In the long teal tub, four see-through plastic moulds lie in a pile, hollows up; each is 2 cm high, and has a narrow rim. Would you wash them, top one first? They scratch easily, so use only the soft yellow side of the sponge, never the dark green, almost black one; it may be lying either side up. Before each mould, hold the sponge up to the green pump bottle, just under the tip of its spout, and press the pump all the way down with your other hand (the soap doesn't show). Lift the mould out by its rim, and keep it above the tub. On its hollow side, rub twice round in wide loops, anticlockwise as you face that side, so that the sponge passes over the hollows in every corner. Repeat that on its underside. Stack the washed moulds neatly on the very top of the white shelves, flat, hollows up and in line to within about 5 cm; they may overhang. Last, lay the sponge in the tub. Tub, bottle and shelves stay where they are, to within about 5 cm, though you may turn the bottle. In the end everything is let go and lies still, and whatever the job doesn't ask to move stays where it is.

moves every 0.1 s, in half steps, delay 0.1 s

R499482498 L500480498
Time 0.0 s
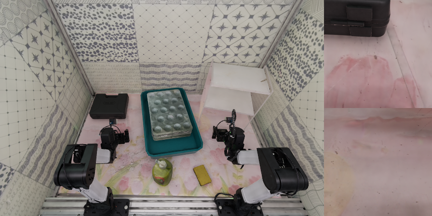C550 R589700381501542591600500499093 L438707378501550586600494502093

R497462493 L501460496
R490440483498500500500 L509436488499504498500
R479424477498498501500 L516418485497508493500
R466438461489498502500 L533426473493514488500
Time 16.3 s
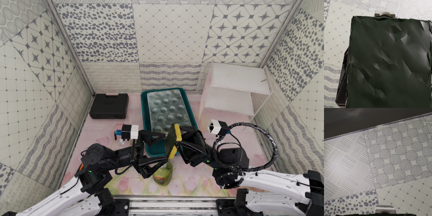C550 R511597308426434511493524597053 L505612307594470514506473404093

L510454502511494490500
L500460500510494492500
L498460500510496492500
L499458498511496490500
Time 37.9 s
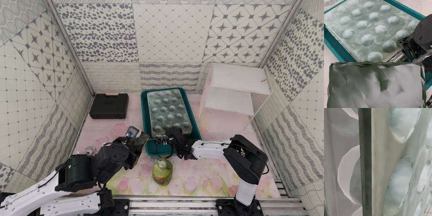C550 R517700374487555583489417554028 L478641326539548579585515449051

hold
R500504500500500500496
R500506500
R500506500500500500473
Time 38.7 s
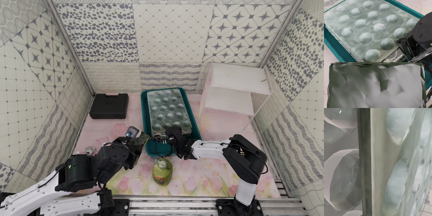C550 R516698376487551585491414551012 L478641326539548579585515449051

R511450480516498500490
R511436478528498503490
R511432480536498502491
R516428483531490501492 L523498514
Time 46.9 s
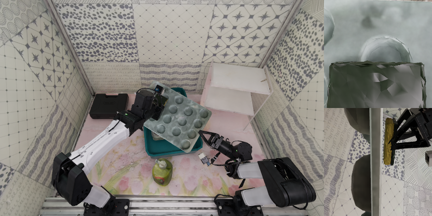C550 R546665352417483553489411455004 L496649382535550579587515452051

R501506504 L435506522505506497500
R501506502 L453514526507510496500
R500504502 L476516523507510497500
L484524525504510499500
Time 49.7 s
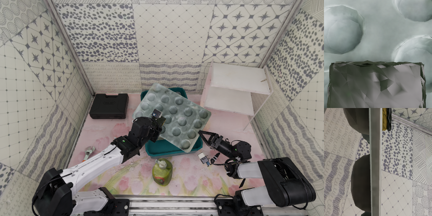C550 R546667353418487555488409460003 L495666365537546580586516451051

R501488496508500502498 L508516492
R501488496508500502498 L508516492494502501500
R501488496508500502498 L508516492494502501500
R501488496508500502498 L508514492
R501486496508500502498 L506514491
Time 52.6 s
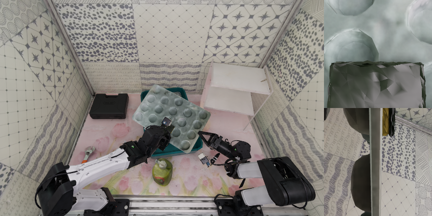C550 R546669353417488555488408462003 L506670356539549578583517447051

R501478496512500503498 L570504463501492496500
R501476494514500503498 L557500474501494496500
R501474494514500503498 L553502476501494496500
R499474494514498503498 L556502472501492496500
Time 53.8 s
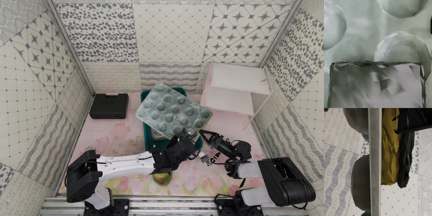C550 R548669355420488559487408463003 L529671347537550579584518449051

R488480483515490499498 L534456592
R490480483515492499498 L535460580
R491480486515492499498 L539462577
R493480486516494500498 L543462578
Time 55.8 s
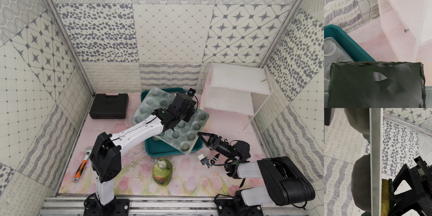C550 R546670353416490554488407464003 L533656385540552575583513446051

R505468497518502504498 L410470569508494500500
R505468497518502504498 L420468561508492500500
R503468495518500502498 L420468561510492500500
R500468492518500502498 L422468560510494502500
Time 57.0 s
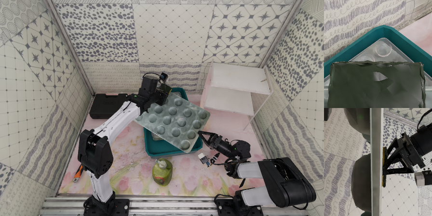C550 R546669354417489555488408463003 L502651405539552576585512448051

R500478492514500503498 L437490514510498500500
R503474495516502504498 L432490492512494501500
R507468497518504504498 L434490474514494501500
R507468497518506504498 L430498457512494501500
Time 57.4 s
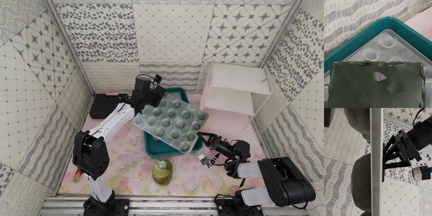C550 R545670353415491553488407464003 L495655403540553575584512447051

R508466500518506504498 L429502452510494500500
R506466499519506505498 L434504456512494501500
R505468497518504504498 L438502457513496499500
R505468495518504504497 L441502455515496499500
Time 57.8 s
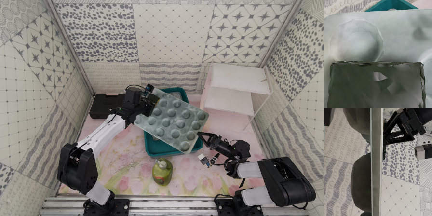C550 R546670353416491554488407465004 L485660392539553575584512448051

R504468493518502504497 L441502455515496499500
R502468492518500504497 L441500453515498499500
R500468492518498504497 L465498449515498499500
R500468492518498504497 L486496447512498501500
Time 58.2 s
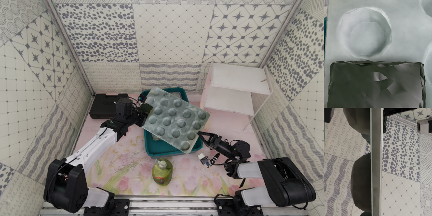C550 R546670353417490555487407464004 L477666381539553576585512448051

R500470492518498504497 L500490463512498501500
R500470492518498504497 L518486477512496501500
R500472492516498504497 L525484489511496498500
R500474492516498504497 L531482491511494498500
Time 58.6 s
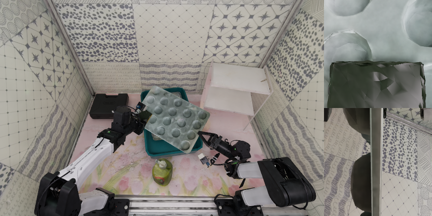C550 R546669353417489555487408463004 L478668373538552576584514448051

R498474491516498504497 L526480494509494496500
R498474491516496502497 L519478496509494496500
R498474489516496502497 L514476501509494496500
R496474489516496502497 L514476503509494496500
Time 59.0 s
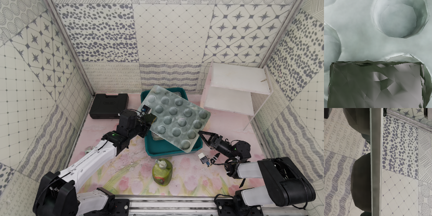C550 R547669354418489556487408463004 L482669371538553576584515448051

R496474491514498503497 L514476501509496496500
R498474491514498503497 L514476501509496496500
R498474491514498503497 L515476499510496494500
R498474491516498502497 L512476503510496494500
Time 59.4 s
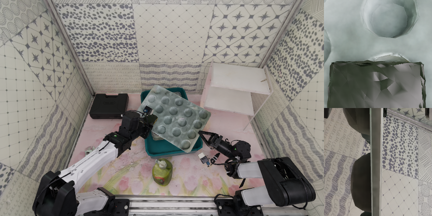C550 R547669354418489556487408463004 L484669369537553576584515449051

R498474491516498502497 L507476506510496494500
R498474491516498502497 L504476509509496496500
R498474491516498502497 L502476509509498496500
R498474491516498502497 L502474509510498494500
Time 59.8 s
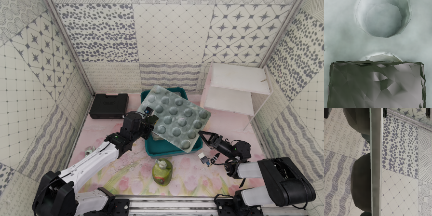C550 R547669354418489556487408463004 L485670369537553577585515449051

R498474491516498502497 L502474509510498494500
R498474491516498502497 L502476509509498496500
R498476491514498501497 L502478509509498496500
R498478491514498501497 L502480509507498496500
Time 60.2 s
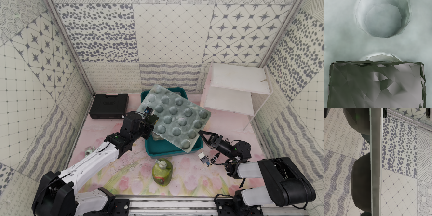C550 R547668354418488556487408462004 L486669369537552577585515449051

R498480491512498501497 L501484506505498497500
R497480493512498501497 L501486506
R497482493510498500497 L499488506
R497482493510498500497 L499488504
R497482493510498502497 L499488504
R499484494510498502497 L499490504
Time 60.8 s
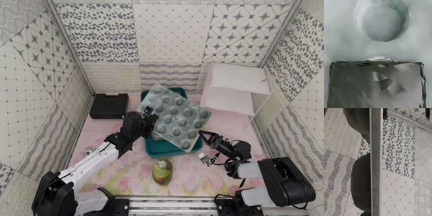C550 R547668354418487556487409461004 L486668369538550578585515449051

R499484494510498502497 L499492504
R499484494510498502497 L501492504
R499484494510498502497 L499492504
R499484494510498502497 L499494504
R499486496508498502497 L500496502
R499486496508498502497
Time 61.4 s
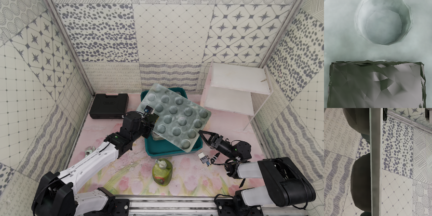C550 R547667354418487556488409460004 L486667369537549579585515450051

R499488496508498502497
R501488496508500502497
R501486496508500502497
R502482499510502502497
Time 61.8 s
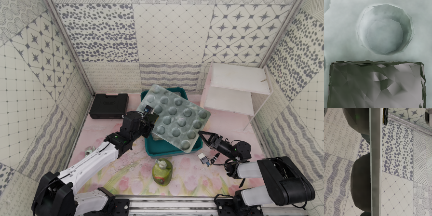C550 R546668353417487555488409461004 L486666370537549579586515450051

R504484499510502502497
R504484499510502502497
R504484499510502500497 L525508483
R504482499510502500497 L549512466
R504482499510502500497 L571516453499500498500
R504482501510504500497 L555522459
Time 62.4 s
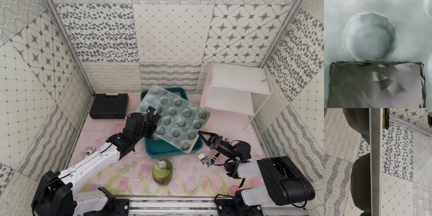C550 R546668353417487554489409461004 L491665367538547580585516450051

R505482503510506502497 L546528462496494499500
R507484506508508502497 L548532462496492501500
R507488506506508501497 L560536455495494503500
R507488506506506501497 L546538463493494503500
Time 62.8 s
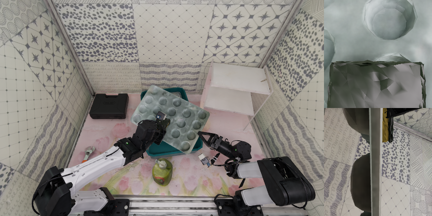C550 R546667352416486552489410459004 L502665360539546580585515450051

R507490506503506503497 L543538465493494504500
R505492505 L548538460493494504500
R505492503 L563538449493498504500
R502494500 L544538461492498506500
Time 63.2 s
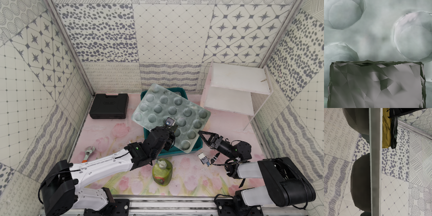C550 R546667353417486554488410458004 L512667354539545580586514450051

R502494500 L539536464494494507500
R500494498 L544536461494494507500
R500494498 L561538449494498507500
R499494498 L540538460494498509500
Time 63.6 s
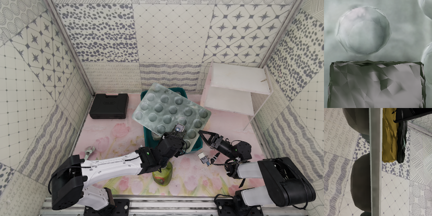C550 R546667353418486555488410459003 L521668347539545580586513450051

R499494498 L535530484494496509500
R500494498 L539520501494496509500
R499494498 L532508530496498509500
R497494495 L512502554496500509500
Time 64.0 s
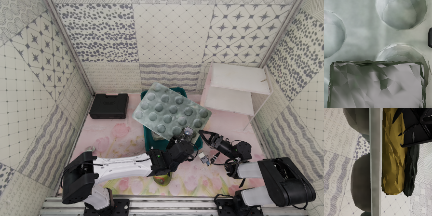C550 R547666353418485556488410459003 L530668345539545581586513451051

R497494495504496499498 L491500566495502511500
R497496493504496499498 L499494576495502511500
R497496493506496499498 L516496574494502515500
R497496495507498497498 L524506555494506515500
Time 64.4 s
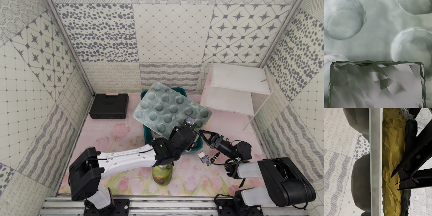C550 R547666354419485556489409459003 L532662356538544581588510453051

R497496495507498497498 L531508551494506515500
R499494496507498497498 L533508551492506515500
R499494496507498497498 L535506551492504515500
R499494496507498497498 L546512542492504515500
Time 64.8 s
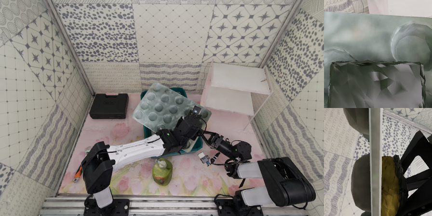C550 R547666353418485555489409460003 L539657365539544581587511453051

R500494500506500499498 L557520530492504515500
R502494500 L564522523492504515500
R502494500506502499498 L538522532492504515500
R502492500506502499498 L507522541492504515500
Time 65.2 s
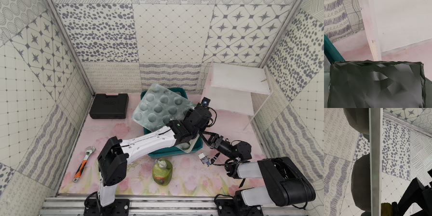C550 R546667353417486554489409459003 L549653372538543582588511453051

R502492500 L465526543492504515500
R502492500 L437524549492504515500
R502492500 L415524554493502513500
R502488500506502501497 L425522540495500513500
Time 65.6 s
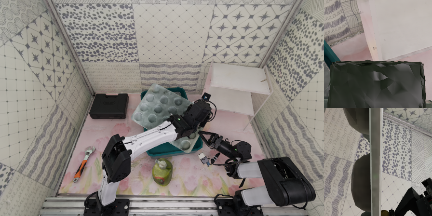C550 R546667353417487554489409460004 L547652378540545580587511451051

R502486499508502502497 L421520537495500513500
R502484499510502502497 L422522535495502513500
R502484499510502502498 L413520537495504511500
R500484498510502502498 L425518530497504512500
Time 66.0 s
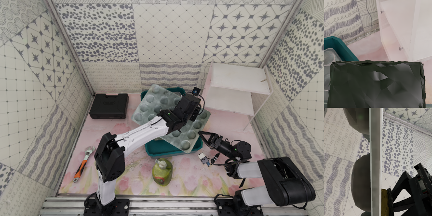C550 R546668353417487554488409461003 L537651385538546580587511452051

R501482496510502502498 L424518534497502512500
R501482496510502502498 L429518532495504511500
R501482496510502502498 L419514538496506509500
R501484496510500502498 L427514532496504509500
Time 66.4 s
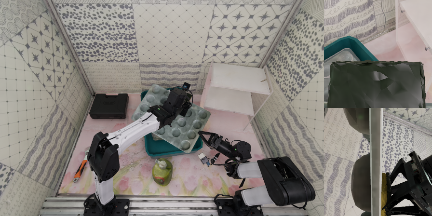C550 R546668353417487555488409461003 L527650391538546580587512452051

R501484496510500502498 L427514532496504509500
R499482496510500500498 L431516531496506509500
R499482496510500500498 L424512535496506509500
R499482494510500500498 L434512528496504509500
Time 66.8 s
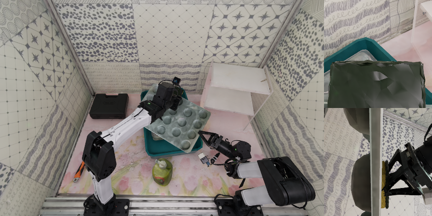C550 R546668353418487555488409461003 L518649397538546581587512452051

R499482494510500500498 L433510530496504509500
R499482494510498502498 L433508531494506509500
R501482494510498502498 L421504539494504507500
R501482494510498502498 L435508532494504507500
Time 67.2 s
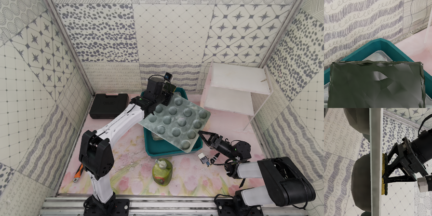C550 R546668353418487555488409461003 L506647404537546581587513453051

R501484496510498502498 L438524510494506507500
R501486496508500502498 L439536490492508506500
R501486496508500502498 L450538484492508506500
R502484499510500502498 L445540462494506507500
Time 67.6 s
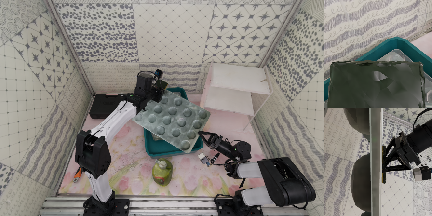C550 R546668353417488554488409461003 L496647408537546581587513453051

R502482499510502502498 L449544445496506507500
R502480499510502502498 L449552428497506505500
R504480501512504503498 L448550426495504505500
R504480501512504503498 L450552426497504503500
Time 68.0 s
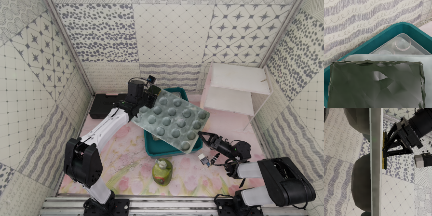C550 R546668353416488554488408461003 L488652400536547581587514453051

R504480501512504503498 L451550429497506503500
R504480501512504503498 L451552427497506503500
R504480499512502503498 L451550429497506503500
R502480499512502503498 L453550427497506503500
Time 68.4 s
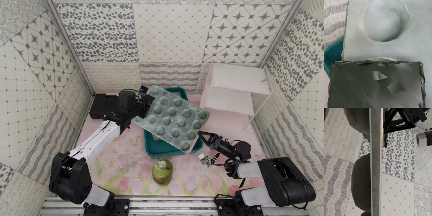C550 R546668353417488554488409461003 L479657389536547581587514453051

R502480499510502502498 L477550423497506503500
R501482496510500502498 L499550416497506503500
R501484496510500502498 L511542437497506503500
R501484496508500502498 L535534447495504503500
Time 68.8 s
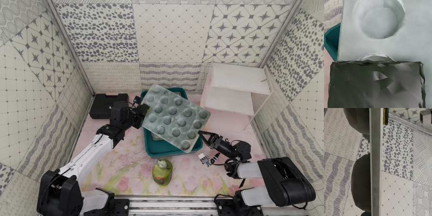C550 R546668353417487555488409460003 L475662378536547581587514453051

R501486496508500502498 L554530455
R499488496506498501498 L570534447
R497488493506496501498 L547532458
R497490493506496501498 L542532461496496501500
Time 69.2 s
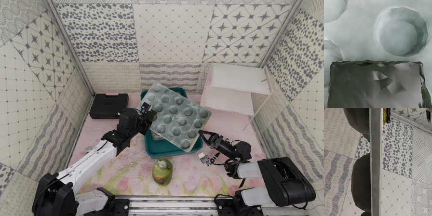C550 R547667354418486556488409460003 L485664371539547579585515450051

R497490493506496499498 L545532459496494501500
R497490493506496499498 L561534451495496503500
R497490493506496501498 L545534459493496503500
R497492495 L516512459493494503500
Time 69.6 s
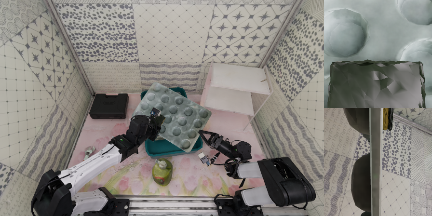C550 R547667353418486555488410459003 L496664364540546579584515448051

R499494498 L497492450493492503500
R500494498 L490474436495492505500
R502494500 L486466419497496503500
L478462419498494501500
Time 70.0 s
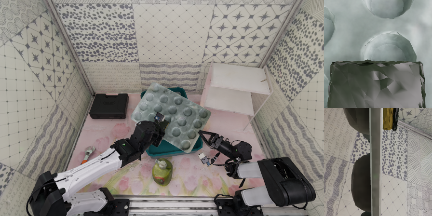C550 R546666352417484553490410457004 L499662356539547579585514449051

L468470416497494503500
L471486442497492505500
L469494441497492505500
L466498434496492507500
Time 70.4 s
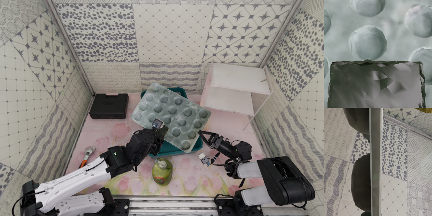C550 R546666352417484553490410458004 L497656344540546579585514449051

L467494422497494505500
L465494440497492503500
L461496456497490503500
L463500465499488506500
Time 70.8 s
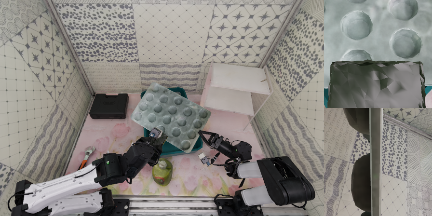C550 R546666352417484553490410458004 L495654333541547578584513448051

L469500464499492506500
L472498469499492506500
L473498477501492504500
L474500481501492504500
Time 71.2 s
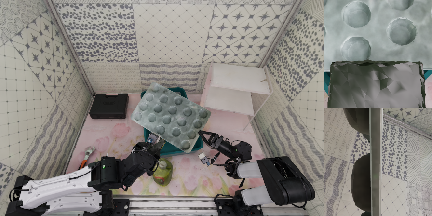C550 R546666352417484553490410458004 L494653327540548578584513448051

L475500486501492504500
L477498486501492504500
L477498486501494504500
L478498487501494504500
